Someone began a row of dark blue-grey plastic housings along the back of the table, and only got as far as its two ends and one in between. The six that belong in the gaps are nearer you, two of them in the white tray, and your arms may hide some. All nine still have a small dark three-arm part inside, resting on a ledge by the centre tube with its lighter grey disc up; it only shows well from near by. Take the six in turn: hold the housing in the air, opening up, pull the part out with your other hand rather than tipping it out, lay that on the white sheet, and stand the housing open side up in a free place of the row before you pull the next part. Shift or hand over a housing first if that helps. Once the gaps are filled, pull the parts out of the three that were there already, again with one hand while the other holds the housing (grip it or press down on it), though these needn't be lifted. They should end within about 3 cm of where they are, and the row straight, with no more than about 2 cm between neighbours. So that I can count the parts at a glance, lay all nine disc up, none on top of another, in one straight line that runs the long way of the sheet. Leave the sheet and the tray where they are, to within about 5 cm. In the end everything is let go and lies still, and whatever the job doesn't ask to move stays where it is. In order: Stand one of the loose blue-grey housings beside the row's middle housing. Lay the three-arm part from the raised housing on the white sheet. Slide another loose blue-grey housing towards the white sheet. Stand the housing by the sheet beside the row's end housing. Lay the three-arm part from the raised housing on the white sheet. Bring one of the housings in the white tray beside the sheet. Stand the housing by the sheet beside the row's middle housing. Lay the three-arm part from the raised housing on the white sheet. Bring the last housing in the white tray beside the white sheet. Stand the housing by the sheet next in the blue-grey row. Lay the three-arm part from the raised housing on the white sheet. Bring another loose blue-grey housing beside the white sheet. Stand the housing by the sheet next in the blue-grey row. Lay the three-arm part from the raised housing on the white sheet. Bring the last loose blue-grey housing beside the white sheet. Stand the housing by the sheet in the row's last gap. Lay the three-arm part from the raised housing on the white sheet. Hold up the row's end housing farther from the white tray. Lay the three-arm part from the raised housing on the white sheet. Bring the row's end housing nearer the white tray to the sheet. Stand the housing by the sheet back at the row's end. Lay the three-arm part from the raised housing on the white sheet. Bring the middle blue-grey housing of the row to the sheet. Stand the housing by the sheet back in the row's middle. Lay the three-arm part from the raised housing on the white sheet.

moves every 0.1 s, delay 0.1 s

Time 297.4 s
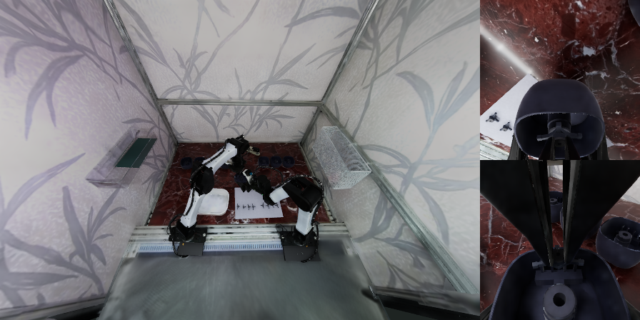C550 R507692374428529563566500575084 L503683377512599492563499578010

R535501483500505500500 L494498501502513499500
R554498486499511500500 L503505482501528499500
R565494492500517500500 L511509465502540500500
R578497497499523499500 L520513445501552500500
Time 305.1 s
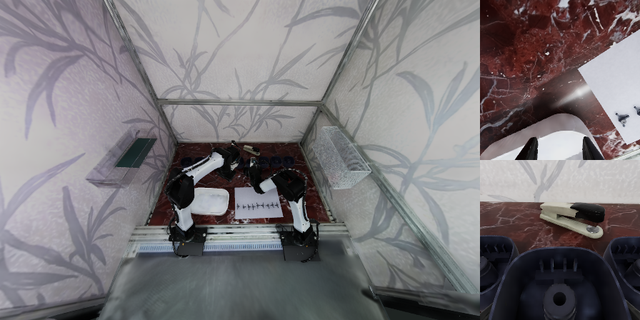C550 R527698407497530595600498504084 L486682365504600506585500448038

R502513521
R503512523
R502507523
R500503522
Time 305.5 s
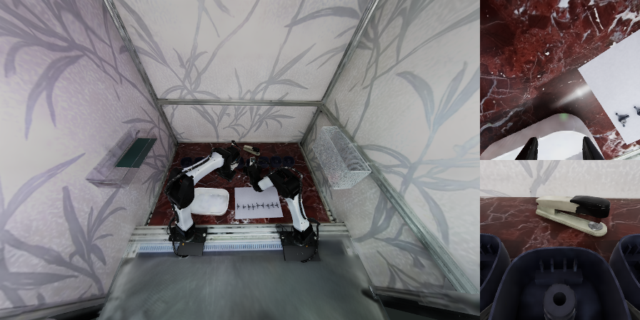C550 R527703412498532595600498503084 L486682365504600506585500448038

R500501518
R500502514
R502503508
R502504505500498499500
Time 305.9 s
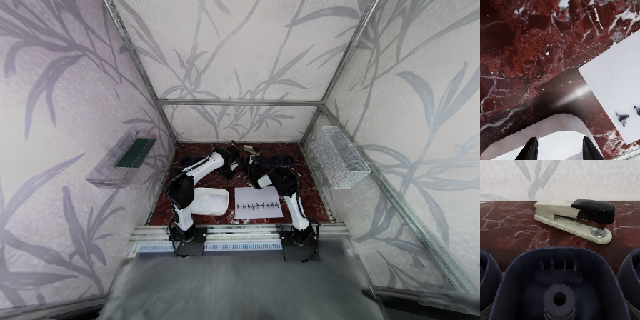C550 R527704417497531595600500503084 L486682365504600506585500448038

R502502503
R501501503
R502501503
R502501503
R502501502
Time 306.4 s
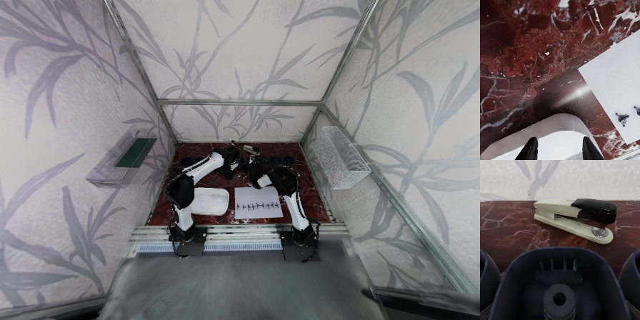C550 R527705418497531595600500503084 L486682365504600506585500448038

R502501502
R502501502
R501501501
hold
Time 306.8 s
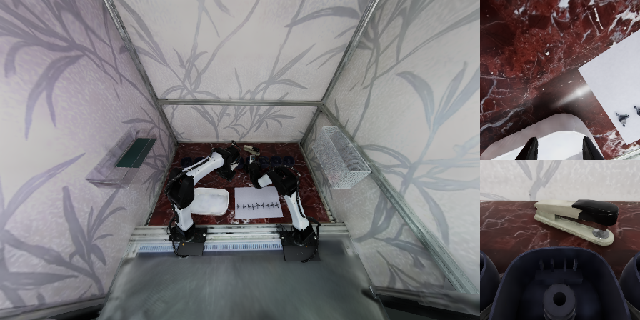C550 R527705418496530595600499504084 L486682365504600506585500448038

hold
hold
R501501499500501500514
R501501499500501500506
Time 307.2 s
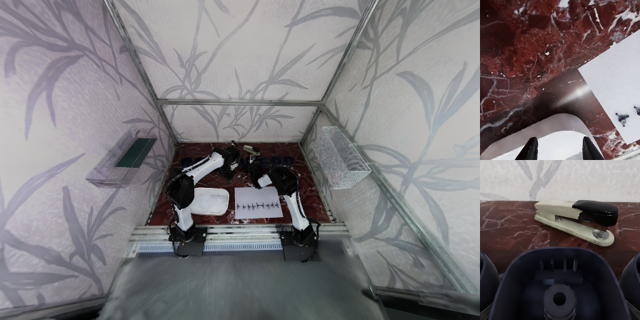C550 R527705418496530595600499505085 L486682365504600506585500448038

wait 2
R499496498
R497493496501500501500
R497489491502501501500
R498485486
R501479476502502502500
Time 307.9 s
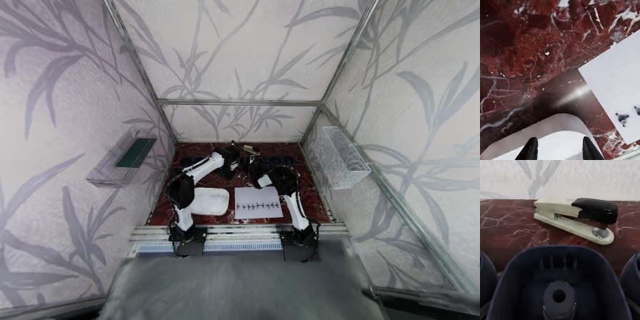C550 R528706418497531595600498504091 L486683365504600506585500448038

R500471467502502502500
R500459459503502503500
R501454455503502503500
R502455454501502501500
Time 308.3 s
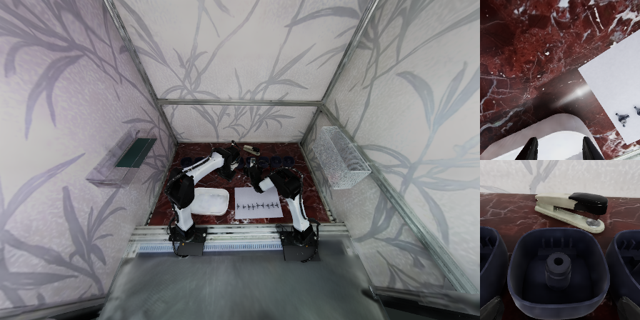C550 R528702408497532595600497504090 L486683365504600506585500448038

R503459455498502499500
R501463465499501500500
R500468473500500501500
R502482483
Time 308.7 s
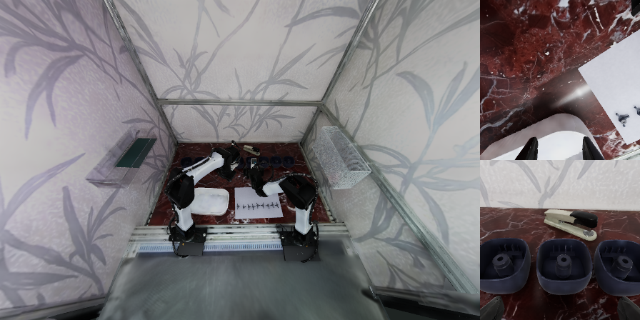C550 R527687397496529596600498505090 L486683365504600506585500448038

R504495487
R504500490497501499500
R504500490
R503498491
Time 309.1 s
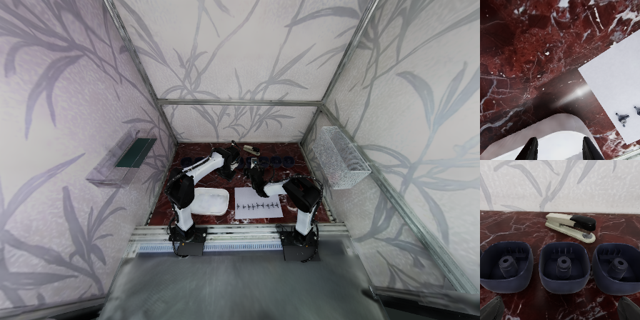C550 R527685395496529596600498505090 L486683365504600506585500448038

R502496492
R502495493
R501497496
R501500498
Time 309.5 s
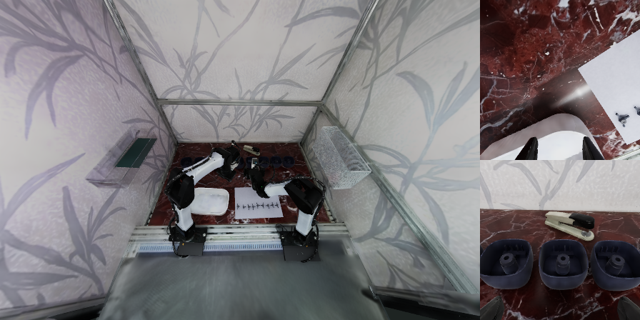C550 R527684393496530595600499505090 L486683365504600506585500448038

hold
hold
hold
hold
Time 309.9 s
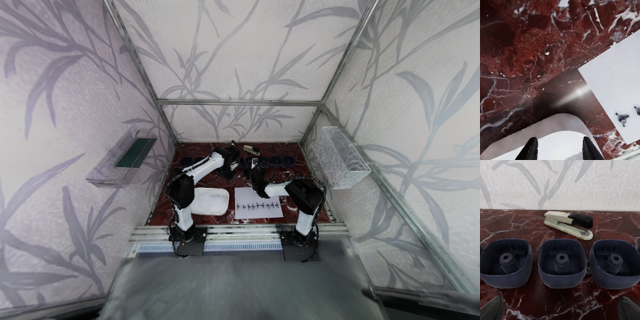C550 R527684393496530595600499504090 L486683365504600506585500448038

hold
hold
hold
hold
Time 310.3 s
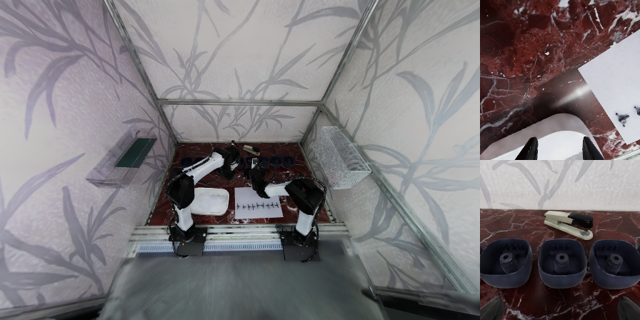C550 R527684393496530595600499504090 L486683365504600506585500448038

hold
hold
hold
hold
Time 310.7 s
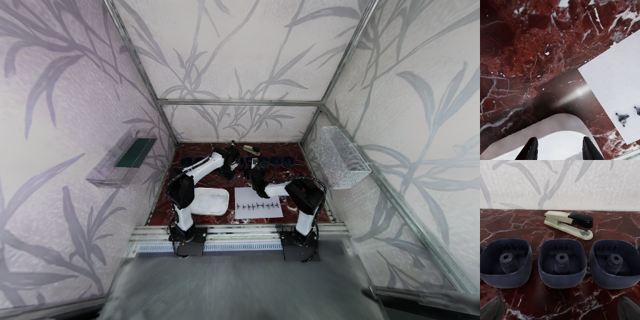C550 R527684393496530595600499504090 L486683365504600506585500448038

hold
hold
hold
hold
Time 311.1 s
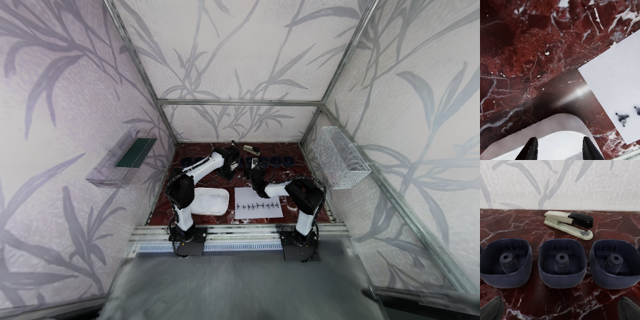C550 R527684393496530595600499504090 L486683365504600506585500448038

done
